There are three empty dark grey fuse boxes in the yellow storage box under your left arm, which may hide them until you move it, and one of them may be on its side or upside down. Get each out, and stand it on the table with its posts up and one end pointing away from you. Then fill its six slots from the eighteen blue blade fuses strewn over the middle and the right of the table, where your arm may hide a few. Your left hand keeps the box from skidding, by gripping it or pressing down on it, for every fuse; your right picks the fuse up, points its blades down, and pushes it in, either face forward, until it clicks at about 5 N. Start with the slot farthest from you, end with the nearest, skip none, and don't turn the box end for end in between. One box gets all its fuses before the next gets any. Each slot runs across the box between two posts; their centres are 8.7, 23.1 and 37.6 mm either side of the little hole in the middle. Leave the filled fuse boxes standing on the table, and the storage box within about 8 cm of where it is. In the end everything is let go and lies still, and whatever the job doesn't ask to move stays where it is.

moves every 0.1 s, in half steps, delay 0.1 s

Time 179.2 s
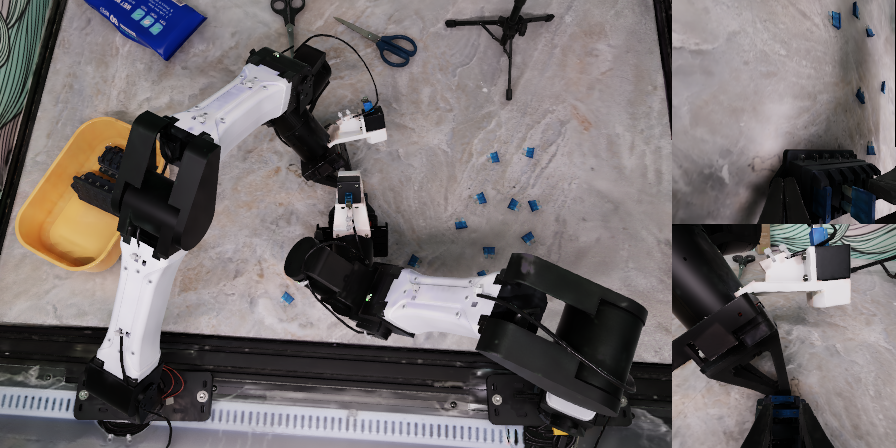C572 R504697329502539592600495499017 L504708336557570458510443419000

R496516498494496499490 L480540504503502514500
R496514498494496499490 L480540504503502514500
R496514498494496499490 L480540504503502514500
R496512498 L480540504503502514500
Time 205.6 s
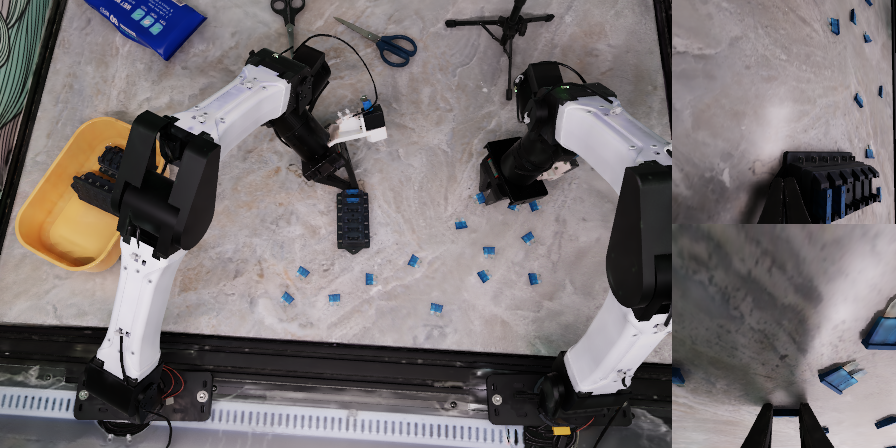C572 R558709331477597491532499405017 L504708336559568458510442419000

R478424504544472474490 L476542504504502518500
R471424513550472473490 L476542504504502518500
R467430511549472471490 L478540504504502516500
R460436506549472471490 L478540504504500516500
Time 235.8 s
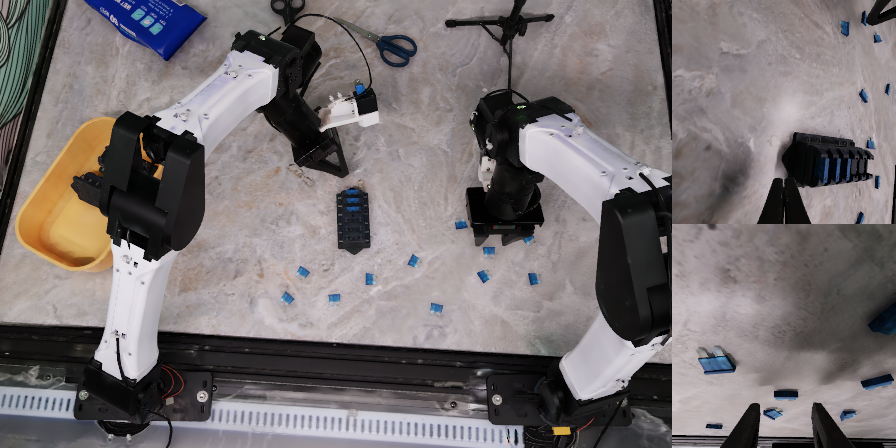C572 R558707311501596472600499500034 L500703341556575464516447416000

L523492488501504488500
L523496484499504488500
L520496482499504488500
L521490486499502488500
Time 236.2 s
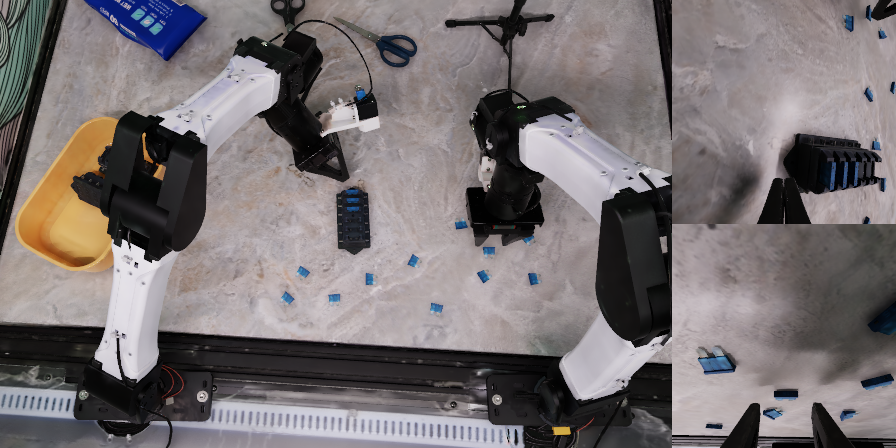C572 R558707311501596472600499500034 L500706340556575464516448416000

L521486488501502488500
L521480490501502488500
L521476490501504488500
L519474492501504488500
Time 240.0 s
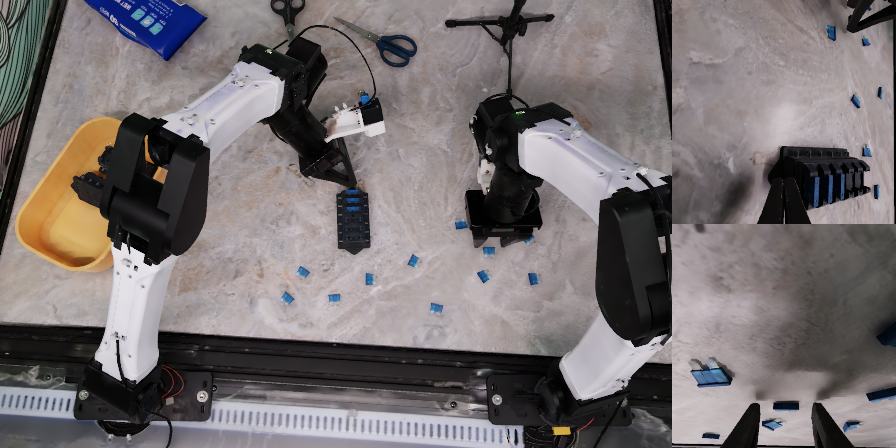C572 R558709311501596473600499500034 L503705338560571462511446417000

R502506498 L505530489488500501500
R502504498 L505528489488500501500
L505526489490500501500
L505524489490500501500
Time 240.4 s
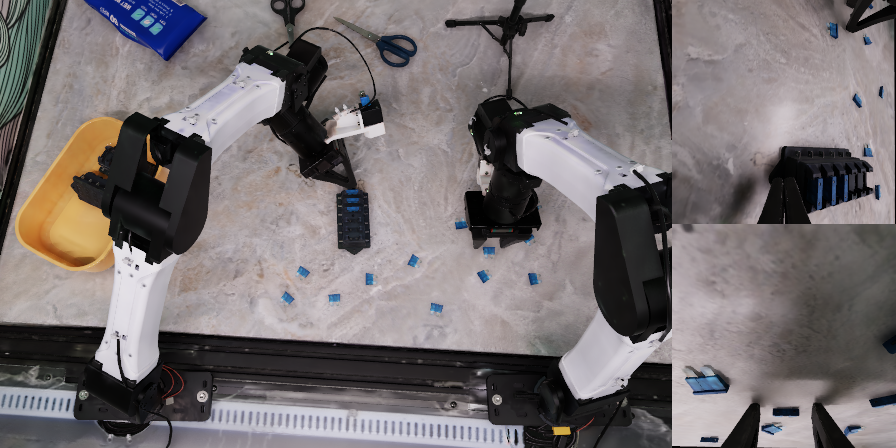C572 R558710311501596472600499500034 L503706337559571461511445417000

L505522489490500501500
L501528492492500503500
L496526496495500507500
L494516501499500506500
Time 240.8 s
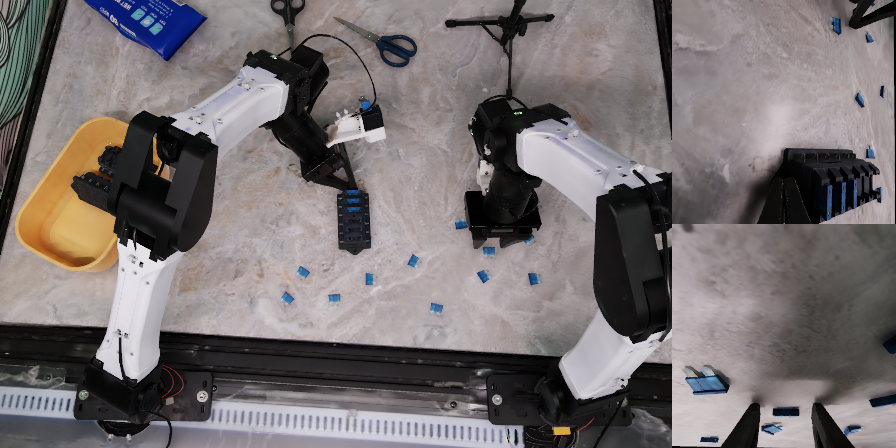C572 R558710311501596472600499500034 L504708336560569459511442419000

L492522501501502508500
L488528503501502510500
L484532504501502512500
L484532504501502512500
L482538504503502514500
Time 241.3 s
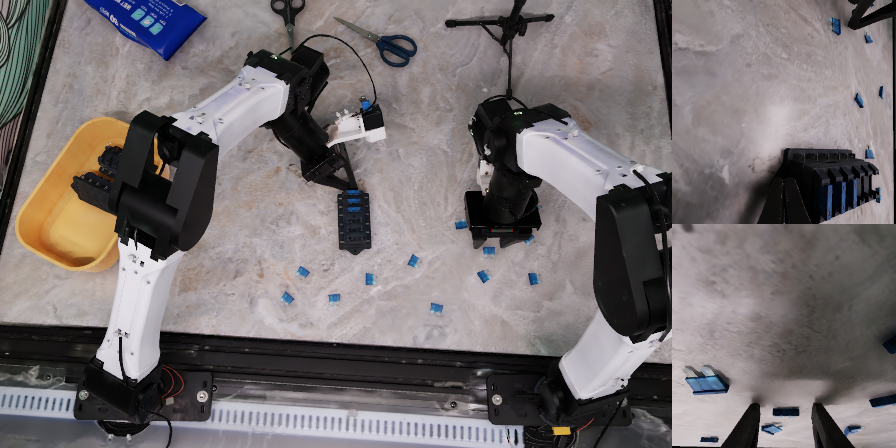C572 R558710311501596472600499500034 L504708336560569458511442420000

L478542504504502516500
L478542504504502516500
L480542504504502516500
L480542504504502516500
L478542504504502516500
L478542504504502516500
L478542504504502516500
L480542504504502516500
L480542504504502516500
R500500498500502500473 L480542504504502516500
R500500498500502500473 L480542504504502516500
R500500500500502500486 L478542504504502516500
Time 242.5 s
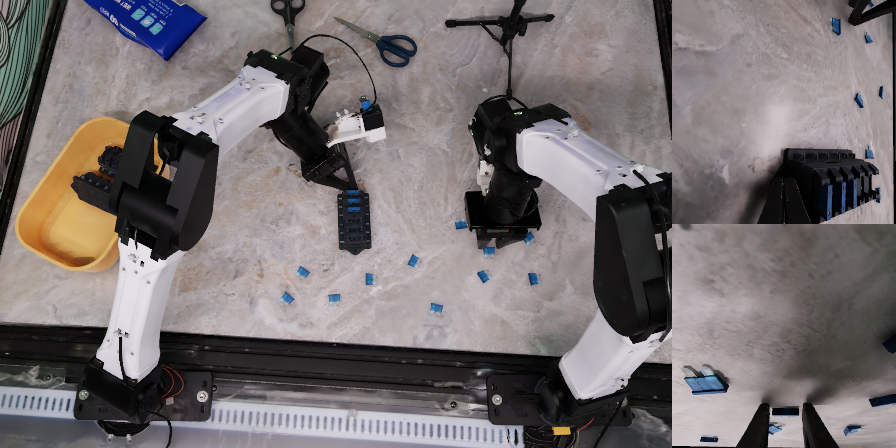C572 R558710311501596472600499500019 L504708336560569458511442420000

R500500500500500500491 L480542504504502516500
R500500500500500500491 L480542504504502516500
R500500500500500500491 L480542504504502516500
R498492500506500499490 L478542504504502516500
R498484500510500501490 L478542504504502516500
R490464501526500499490 L480542504504502516500
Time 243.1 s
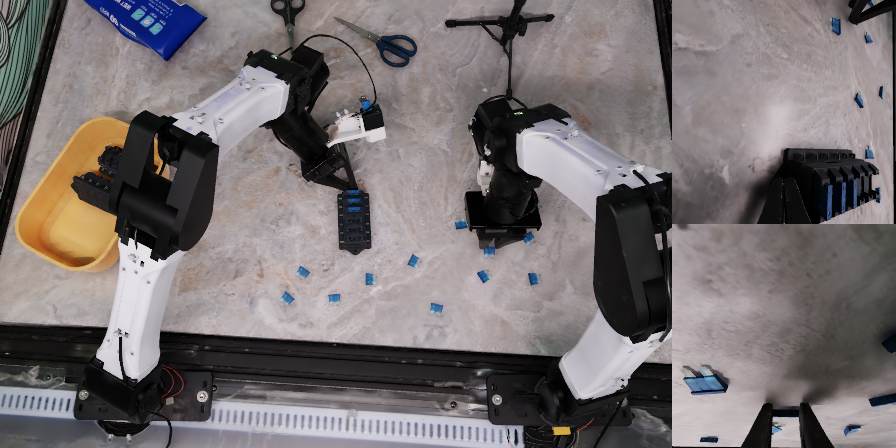C572 R558710311501596472600499500017 L504708336560569458511442420000

R482442504538500500490 L480542504504502516500
R465424512552498501490 L478542504504502516500
R454416521560500502490 L478542504504502516500
R444424520560502502490 L480542504504502516500
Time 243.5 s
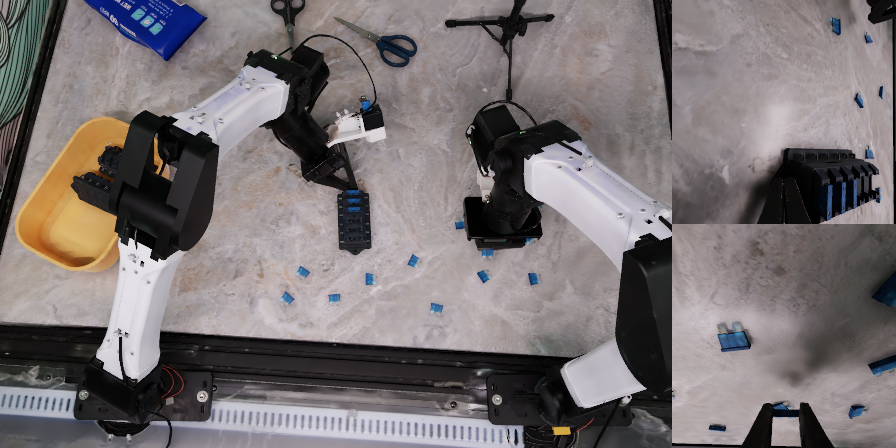C572 R555703309501599488600499501017 L504708336560569458511442420000

R437432518560504500490 L480542504504502516500
R430438521560506500490 L480542504504502516500
R426440523560508500490 L478542504504502516500
R446450527549510503490 L478542504504502516500
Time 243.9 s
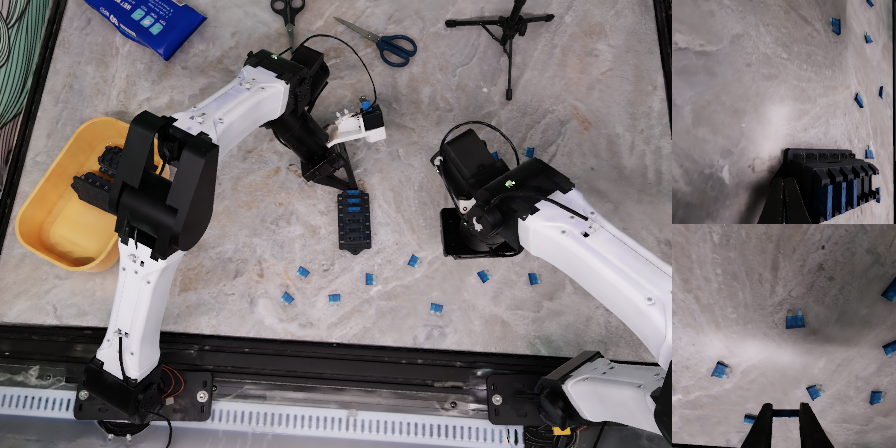C572 R544695308501599514600498505017 L504708336560569458511442420000

R445452530551510505490 L480542504504502516500
R439450530555510505490 L478542504504502516500
R444454528549508505490 L480542504504502516500
R434450529553508507490 L478542504504502516500
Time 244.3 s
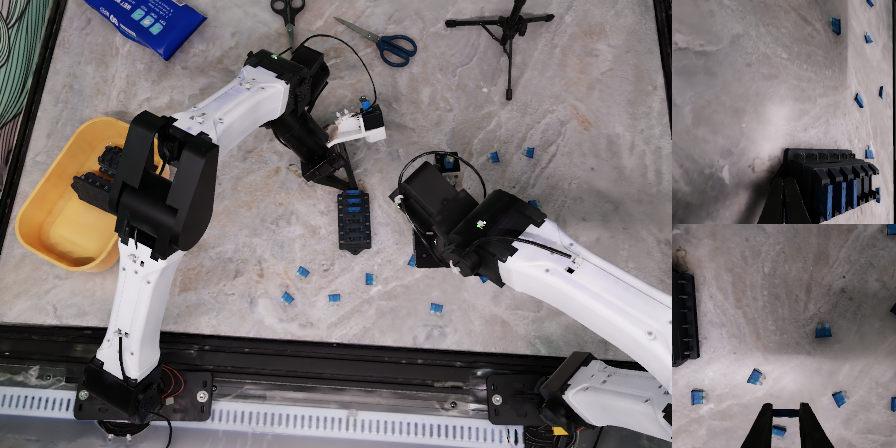C572 R535691308502594533600496505017 L504708336560569458511442420000

R431448533559510508490 L480542504504502516500
R443452532551510507490 L480542504504502516500
R433456533553508509490 L478542504504502516500
R429456537557510508490 L478542504504502516500
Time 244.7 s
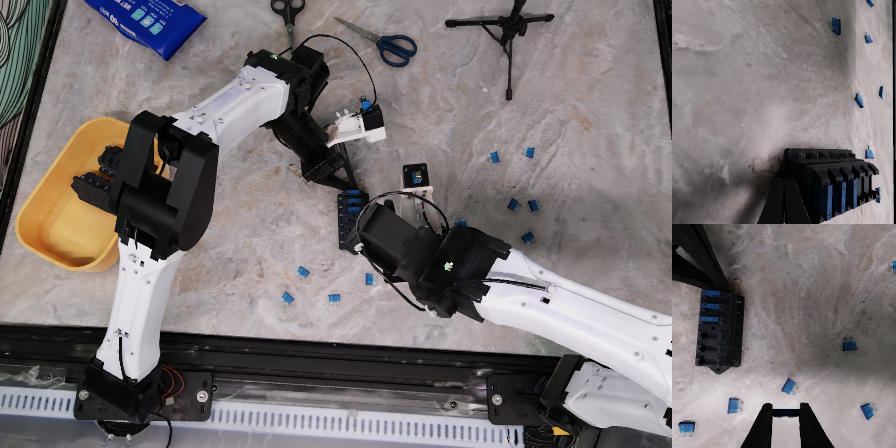C572 R525688308501586551600495506017 L504708336560569458511442420000

R420454540565510510490 L480542504504502516500
R411452537569506511490 L478542504504502516500
R420450544574508515490 L478542504504502516500
R430448547576508517490 L478542504504502516500
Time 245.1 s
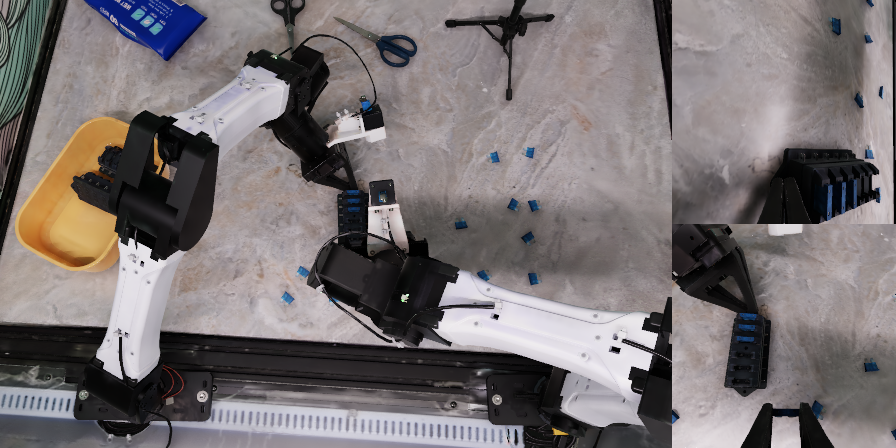C572 R515689310502572570599492506017 L504708336560569458511442420000

R446458546570508517490 L478542504504502516500
R458464542564506516490 L480542504504502516500
R468474541550506513490 L478542504504502516500
R474478539538504514490 L478542504504502516500
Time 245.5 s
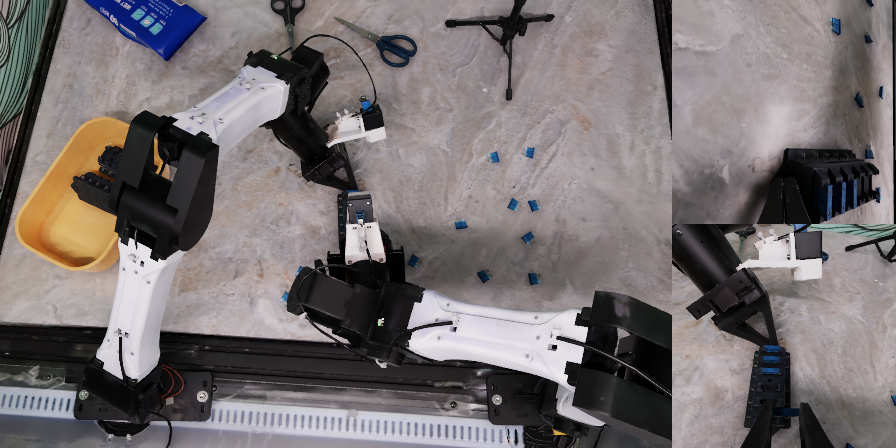C572 R508690315501551586600493503017 L504708336560569458511442420000

R477474528527504513490 L478542504504502516500
R482478524521502512490 L480542504504502516500
R484482522517502510490 L480542504504502516500
R490488521515504507490 L480542504504502516500
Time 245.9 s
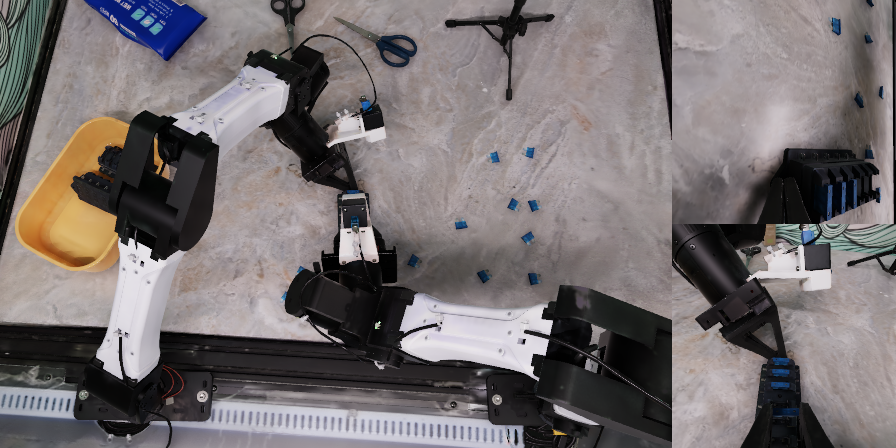C572 R506692317499543590600495504017 L504708336560569458511442420000

R494490521513504507490 L478542504504502516500
R496490519511504507490 L478542504504502516500
R496488517511504507490 L480542504504502516500
R493488515511504505490 L478542504504502516500
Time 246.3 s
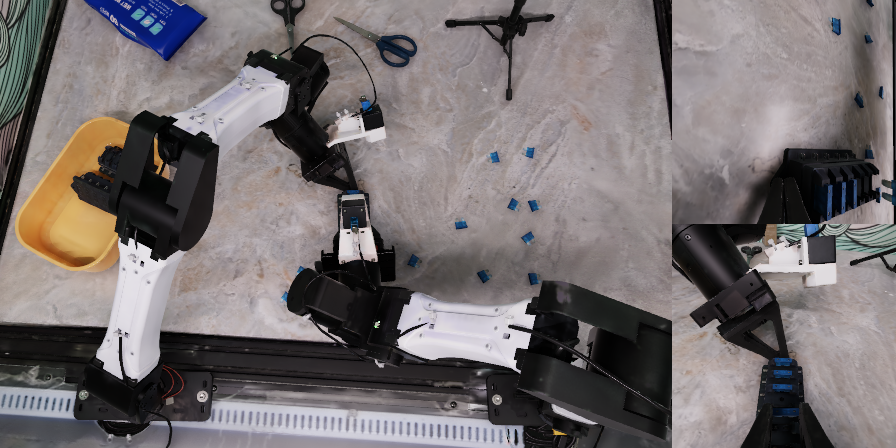C572 R506694318498542591600496504017 L504708336560569458511442420000

R493488513511504505490 L478542504504502516500
R495486513511504505490 L480542504504502516500
R497484512511504505490 L478542504504502516500
R497480512511504505490 L480542504504502516500
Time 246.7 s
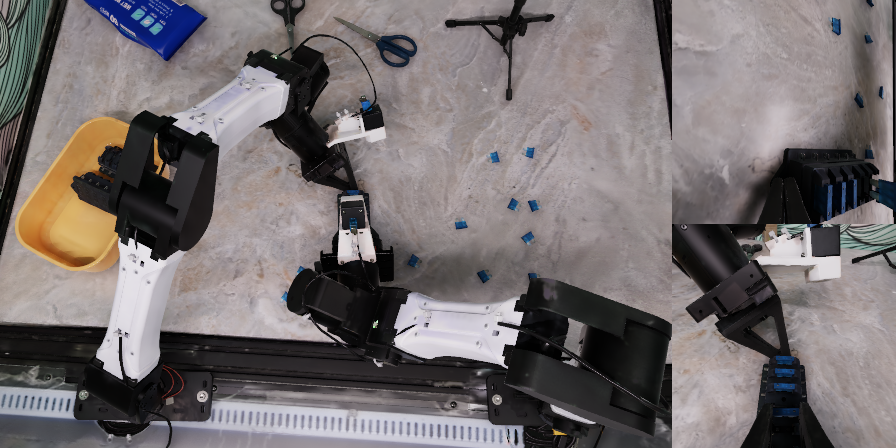C572 R505696319498542591600496504017 L504708336560569458511442420000

R497478512509504505490 L480542504504502516500
R497478512509504505490 L478542504504502516500
R497478512508504503490 L480542504504502516500
R497480510508504503490 L478542504504502516500
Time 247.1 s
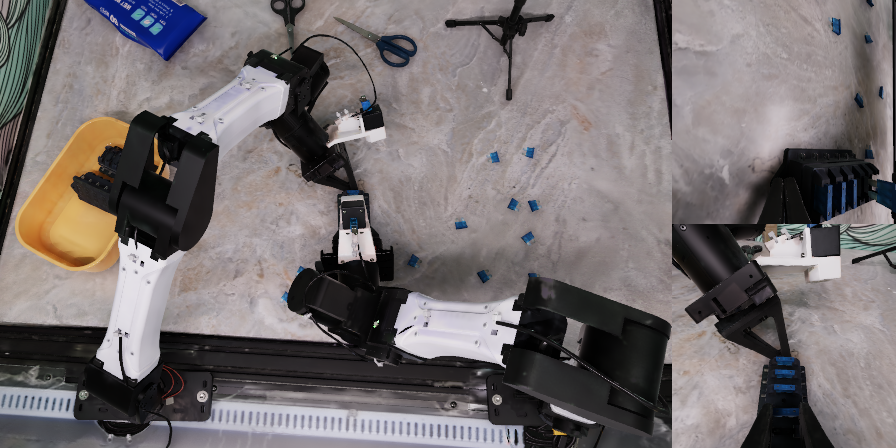C572 R505696319498541591600496503017 L504708336560569458511442420000

R497482506506502503490 L480542504504502516500
R496486504 L478542504504502516500
R496490502 L478542504504502516500
R496494502 L478542504504502516500
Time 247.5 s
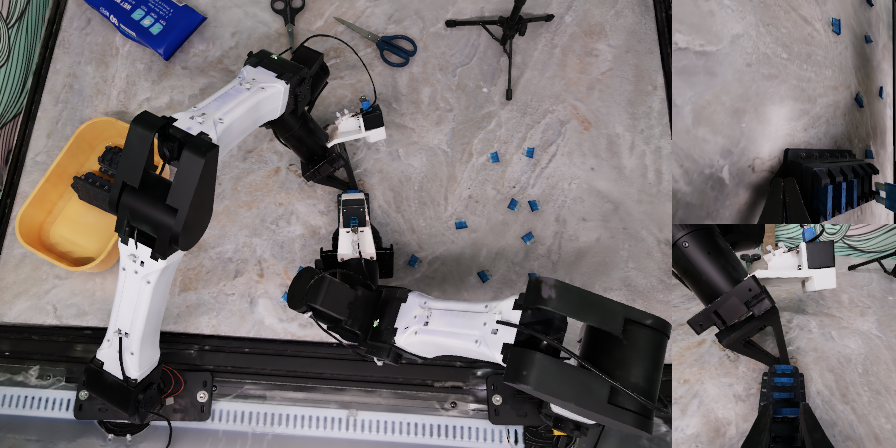C572 R505695320499538592600497502017 L504708336560569458511441420000

R496494500 L478542504504502516500
R496496500 L480542504504502516500
R496496500 L480542504504502516500
R498496500 L478542504504502516500
L478542504504502516500
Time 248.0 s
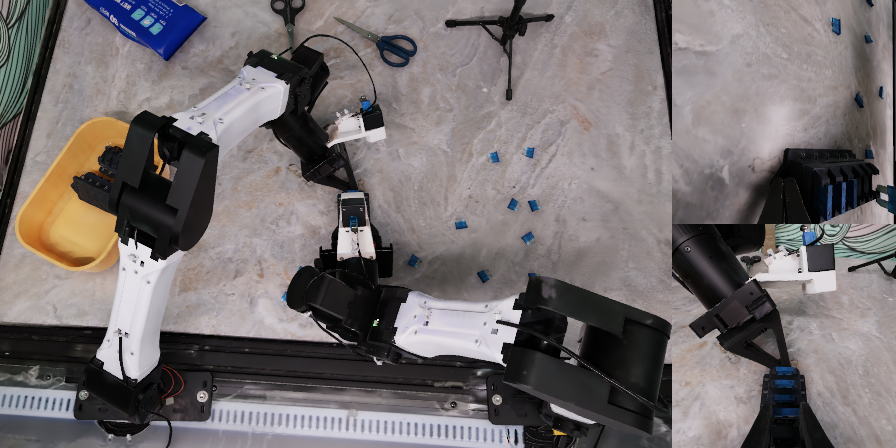C572 R505694320499538593600497502017 L504708336560569458511441420000

L478542504504502516500
L480542504504502516500
R498500500 L478542504504502516500
R498502500 L480542504504502516500
R500506500 L478542504504502516500
R500512500498500498490 L478542504504502516500
R502516498 L480542504504502516500
R502520498497500494490 L480542504504502516500
R502524498497500494490 L478542504504502516500
R502528498495500492490 L480542504504502516500
R502530498495500492490 L480542504504502516500
R502530498493498493490 L480542504504502516500
R504530498493498493490 L478542504504502516500
R504530498493498495490 L480542504504502516500
